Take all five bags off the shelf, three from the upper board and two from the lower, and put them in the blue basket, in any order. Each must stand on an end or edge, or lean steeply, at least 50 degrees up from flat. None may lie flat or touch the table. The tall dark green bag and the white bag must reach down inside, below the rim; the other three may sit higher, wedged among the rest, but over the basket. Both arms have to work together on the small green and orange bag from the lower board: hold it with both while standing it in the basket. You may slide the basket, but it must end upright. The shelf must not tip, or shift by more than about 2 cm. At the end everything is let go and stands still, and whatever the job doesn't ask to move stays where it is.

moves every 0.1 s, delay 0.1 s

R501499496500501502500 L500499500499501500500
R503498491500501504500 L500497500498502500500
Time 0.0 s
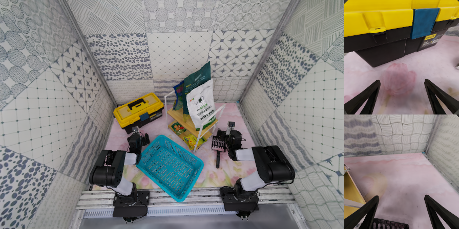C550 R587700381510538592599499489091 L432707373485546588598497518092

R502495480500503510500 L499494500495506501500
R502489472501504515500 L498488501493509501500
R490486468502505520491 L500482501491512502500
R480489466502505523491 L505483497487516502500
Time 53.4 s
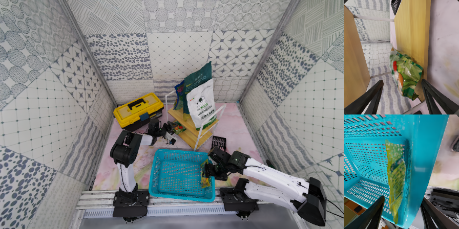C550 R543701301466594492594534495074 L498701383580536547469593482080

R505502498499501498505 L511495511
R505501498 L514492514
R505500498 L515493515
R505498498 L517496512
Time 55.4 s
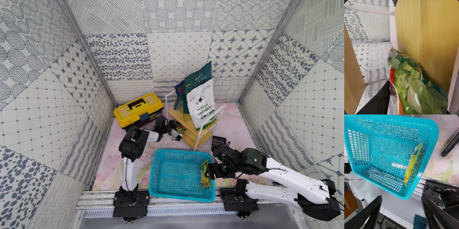C550 R542676297463593504591535522079 L507703392580535549469594483047

R478490509524489506500 L493490496
R478490509525489506500 L489484494
R477490509525489506500 L485478492
R476489508526489507500 L482473489
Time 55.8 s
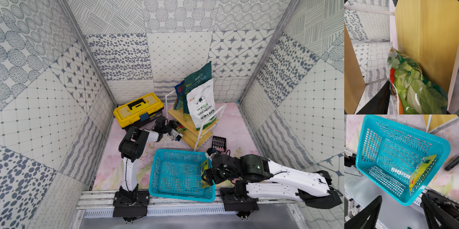C550 R536675296457589516584532543079 L506702391580537548469593481047

R475488507526489507505 L485476490
R475486507526489508505 L488478494503501498490
R474485506527489508500 L492480497504502498490
R474485505527489508500 L493480498504502497490
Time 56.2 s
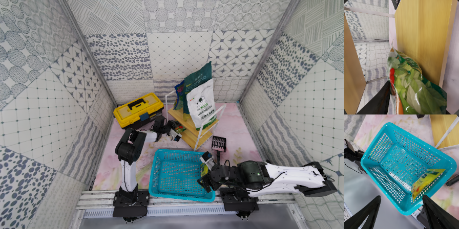C550 R530673295450582527574525562083 L504701389579539548467592479047

R473484503527488508500 L493480498504502497490
R473483503527489508500 L493480498504502497490
R473483501527489508500 L495481498504502498490
R473482500527489508500 L499482500505502498490
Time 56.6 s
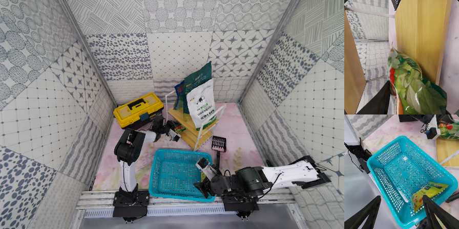C550 R524671292440572536562512578083 L502700388579540547467592477047

R473481498526489509500 L502484501506502497490
R473480497526489509500 L504485502506502497490
R473479494526489509500 L504485503506502497490
R474478493527489509500 L504485503506501497490
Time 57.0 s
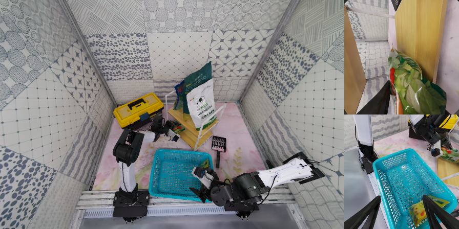C550 R517669289431559541549496587083 L502700387579540547467592477046

R475478492525490509500 L504486503506501497490
R478479494523492508500 L504486503506501498490
R481479495519493508500 L504487504506501498490
R486482498514496507500 L504487504505501498490
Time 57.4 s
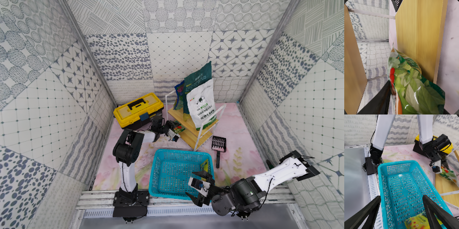C550 R512667285423547543538479590083 L502699387579539547468592478046

R489484497511497507500 L503489503505501498490
R489485496510498506500 L502491503503500499490
R489486495510497506500 L501494503
R490487496510497505500 L501497502
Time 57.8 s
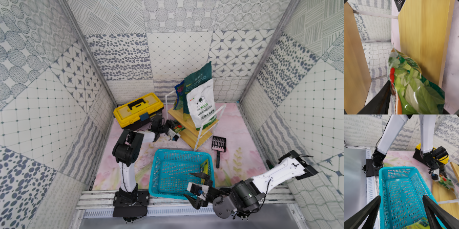C550 R509665284419540543534471590083 L502696388580536548469593481046

R490487496509497505500 L500499502
R491487496508498505500 L500500502
R493489497505499505500 L500500502
R495491499503500505500 L500500502
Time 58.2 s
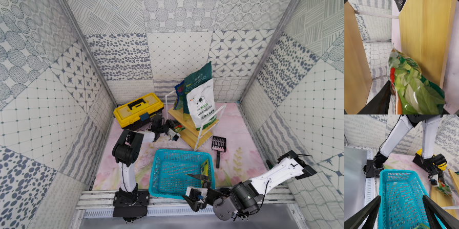C550 R507663282417536543530465588083 L502696388580536548469593481045

R497492500502501504500 L500500502
R497492500501501504500 L500500502
R498493500501501504500 L500500502
R498494500500501503500
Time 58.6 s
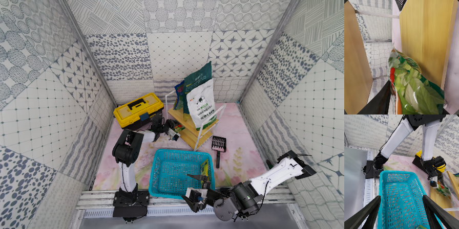C550 R507662282416534543531464588083 L502696388580536548469593482045

R499497500 L499502501
L499503500
L499503500
L499503500
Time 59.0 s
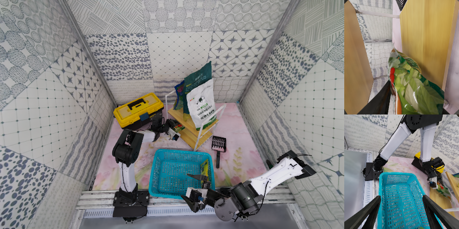C550 R507661282416532544532464588083 L502695389580535548469594482045

L499503500
L499503500
L499503498
L498502496
L495501490
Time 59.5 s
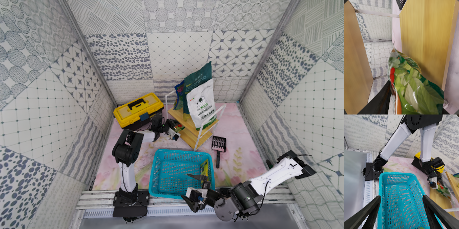C550 R507661282416532544532464588083 L502695389580536549469593482045

L492500484
L484498474
L478496467
L473492465
L470489465498501501490
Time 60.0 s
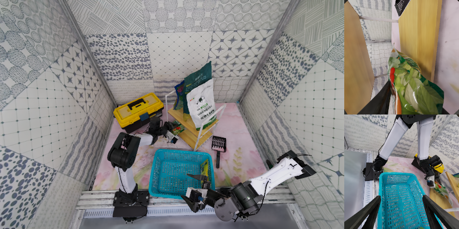C550 R507661282416532544532464588083 L497694380579537549469593481045

L478492473
L482489468492502502490
L483489461487501504490
L481491452482500505490
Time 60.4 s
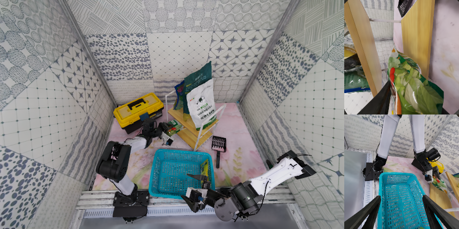C550 R507661282416532544532464588083 L490685374577538551468593481045

L480494450481499506490
L482505458481499507490
L482509456477497508490
L481507453475496509490
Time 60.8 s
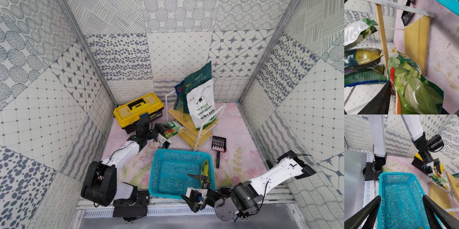C550 R507661282416532544532464588083 L486675361576544549465590473045

L482493447475495509490
L486478445476495508490
L489472443476496507490
L491476440474496507490
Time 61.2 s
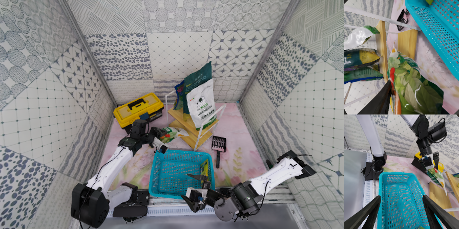C550 R507662282416533544532464588083 L482664348570555546462583459045

L490484436471495509490
L488490434469494510490
L488497438469494511490
L487502444470493511490
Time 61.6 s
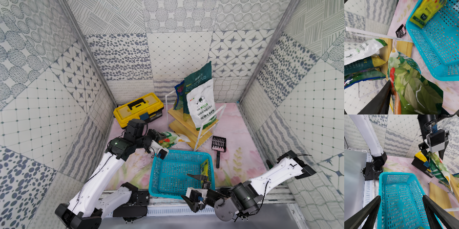C550 R507662282416533544532464588083 L481651330567564537460574445045

L487507450472493512490
L488513451471493513490
L488516450471493514490
L489517458474494513490
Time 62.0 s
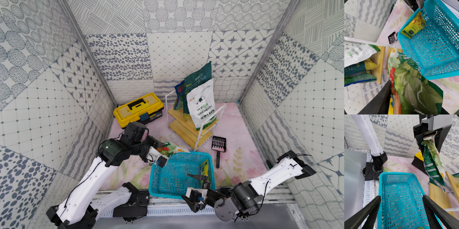C550 R507662282416533544532464588083 L481648315562574525458559431045

L490520459475494514490
L491521463476493514490
L493521464477494514490
L493518476481494512490
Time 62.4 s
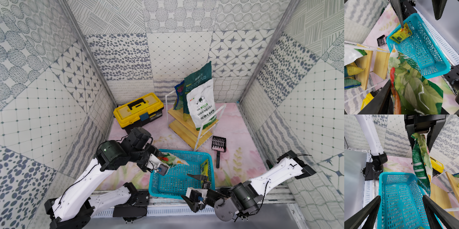C550 R507662282416533544532464588083 L480650303557581512455543422044

L495516481484494511490
L497515483485495511490
L499514483486497511490
L499514484486497510490
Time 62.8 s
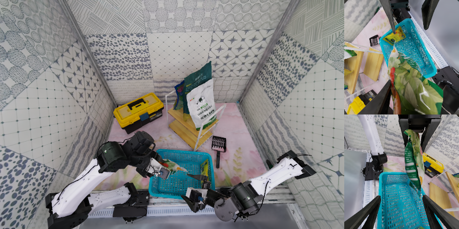C550 R507662282416533544532464588083 L481651298555584506457534417044

L499514486487497510490
L498514486488498510490
L499514486488498511490
L499514487489498511490
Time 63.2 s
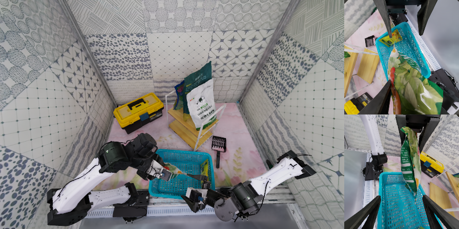C550 R507662282416533544532464588083 L481651295554584502458528414044

L498514489490498510490
L496514492491498510490
L496514495493499510490
L495514495493500509490
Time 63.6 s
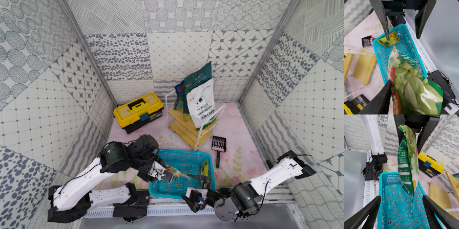C550 R507662282416533544532464588083 L482651293553585499459525412044

L496513495494500509490
L496513495494500509490
L496512496495500508490
L496508497496500506490
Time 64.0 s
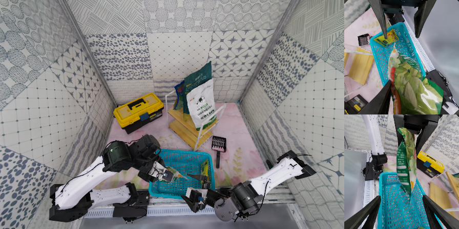C550 R507662282416533544532464588083 L482653293548587496458520411044

L497505497498501503490
L498503498
L499502499
hold
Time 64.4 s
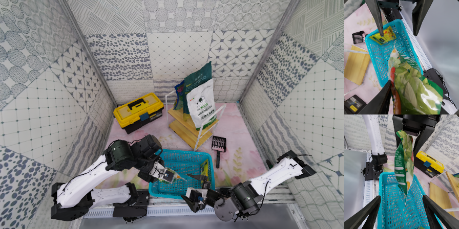C550 R507662282416533544532464588083 L481654292546588495457517411044

hold
R498500502
R496501503
R490502506501500500500
R485503509502499500500
R478504513
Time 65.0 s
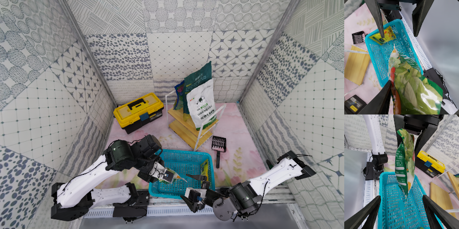C550 R505663283417534544532464588083 L481654292546589495457517411044

R473505514503497501500
R470506514503496501500
R468506514503496501500
R468505513503495501500
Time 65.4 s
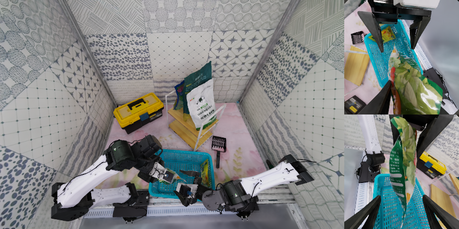C550 R497667289418535545531461587083 L481655292546589494456517412044

R467503513503495502500
R476496508502496504494
R485490503502496505494
R492488500501497505500
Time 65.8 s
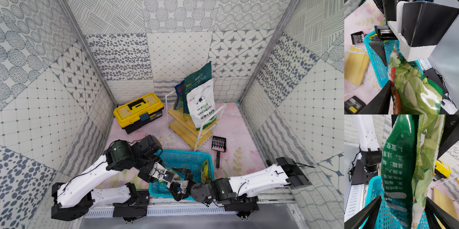C550 R490670291417536543527460587078 L481655292546589494456517412044

R495489501501498504500
R497491502501499503500
R498493503501500503500
R498494502501500503460
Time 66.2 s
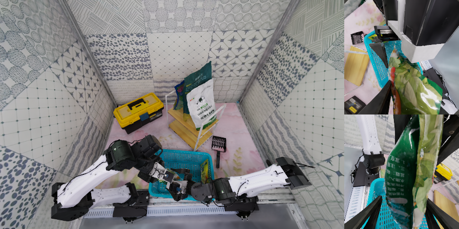C550 R489669291416534541527460588078 L481655292546589494456517412044

R499495502500500502460
R499498499500499501460 L501499502
R499498499500499501460 L501499502
R500498499500500501460 L501499502
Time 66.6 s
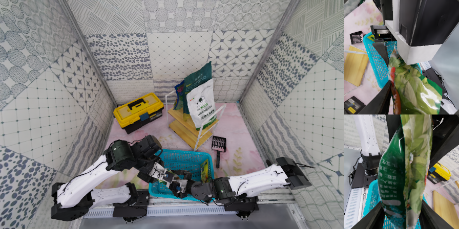C550 R488668292416533542528460587055 L481655292546589493456516411044

R500498499500500501460 L501499501
R500498499
R500498500 L501499501
R499502500 L500503502
R498505500499500500490 L499507502499499499490
R495517499497501499490 L496519502497500498490
R492527497494501498490 L494529501495501498490
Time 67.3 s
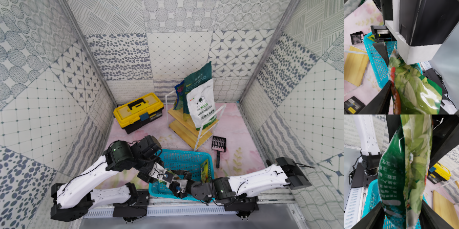C550 R488670292416534543527459587055 L480656292547588493456517412044

R490536496492501498490 L492538500493501498490
R489539496491501499490 L491542500493502498490
R492529496493501500490 L494532501494501499490
R493526496494501500490 L495529500495502499490
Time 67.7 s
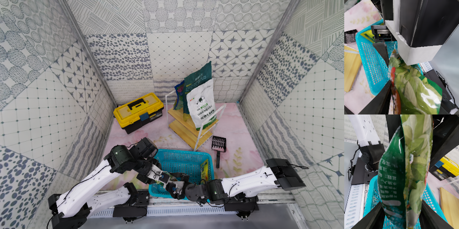C550 R486681291418541541527464589055 L477668292550585488457513411044

R493523496495501501490 L496525499496502499490
R493522496495501501490 L495525498496501499490
R494519495496501502490 L496522497496501500490
R495515495496500502490 L497518497496501500490
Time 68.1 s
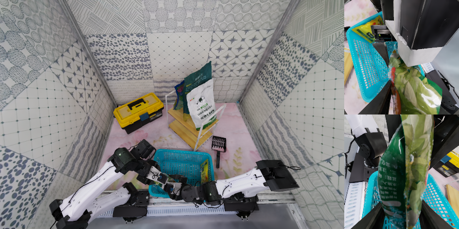C550 R484688291420544541527465590055 L476675292551584485456511411043

R496513495497500502490 L497516496496501500490
R496510495497500502490 L498513496497500500490
R496508494497500503490 L498511495
R496508494497499503490 L498511495
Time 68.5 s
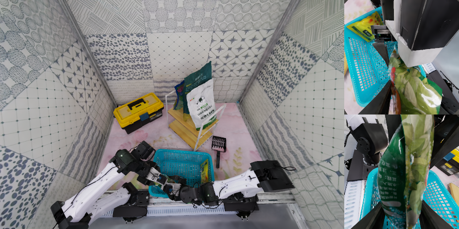C550 R484692291421545541527466590055 L475679292552584485456511411043

R496509494497500503490 L498512495497500501490
R496511494497500503490 L498514496497501501490
R496513494497500503490 L498516496497501501490
R496513496497501503490 L499514497497501502490
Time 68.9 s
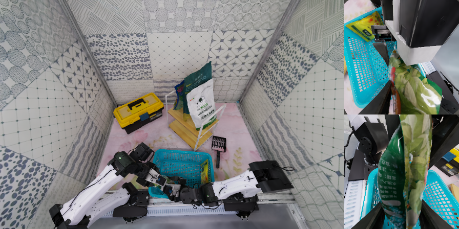C550 R484692290420544540527466590055 L475680291554583485457512411043

R497512497497501502490 L499513499498501502490
R497511499 L500512501
R497511499 L500512502
R497510500 L500512502
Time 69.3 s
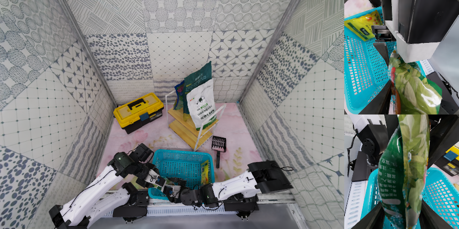C550 R483693289419544539527468591055 L475680290554583484457510411043

R497510500 L500512502
R498510500 L500511502
R498510500 L500511502
R499505500 L500506501500501501490
R500500499499500499490 L500500500500500500490
R500500499499500499519 L500500500500500500533
R500499499499500499519 L500500501500500500533
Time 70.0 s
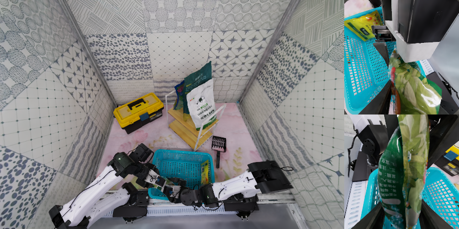C550 R483693288419544539527468591057 L475680290555582484457512411048

R500500499499500499516 L499501500499500501527
R503506500500500497500 L494504495496500504500
R507506499500500496500 L490502493495500505500
R510504497500501496500 L488500494495499506500
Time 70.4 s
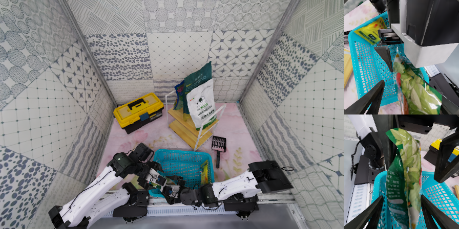C550 R482691288418542538527470591073 L477679292558581487457517412075

R517499493500501496500 L484493495494499506500
R524495487500501496500 L481488495494500506500
R532492485500501496500 L482478497493498504500
R539494486500502495500 L486471497493496503500
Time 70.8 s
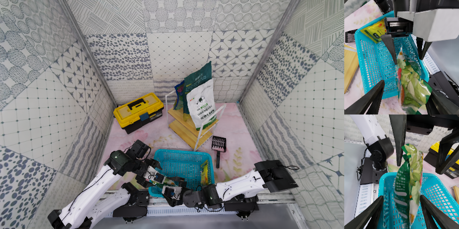C550 R485684283415539535525472593073 L474673295559581492460520411075

R535504494500504492500 L489478493492497503500
R541500508499505492500 L497473497490493500500
R548494519497505492500 L502467502488487497500
R555486530495505494500 L507458513487482494495
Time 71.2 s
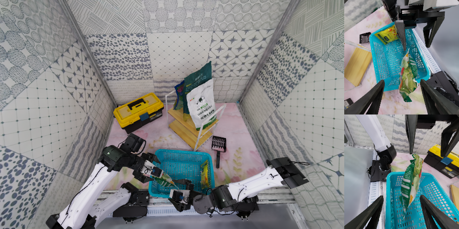C550 R494676282414539534525474593073 L475660299564577498467525409075

R556484536494504495500 L509456519486480492495
R549498534495503491500 L509467521485481492491
R542509527496501488500 L510476521485483493493
R535513521496499487500 L510482521486484494500
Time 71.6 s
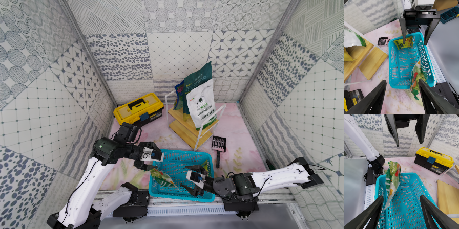C550 R509663295414535538534483593073 L478645309572568508487525404064

R533507520496499489500 L511482524488484493494
R533498520496499492500 L512482528490484492494
R531495518496499493500 L512484530490484492500
R530497515496499493500 L513484533491484492493
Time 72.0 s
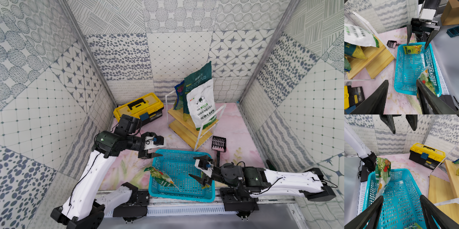C550 R519658305416537541538485591073 L482638318577562515502521402059

R528498512495498493500 L513482534492484491494
R526501510495498493500 L513484534493484491500
R525501508494498494500 L514484536493484491494
R524500506494497495500 L514484538493483491494
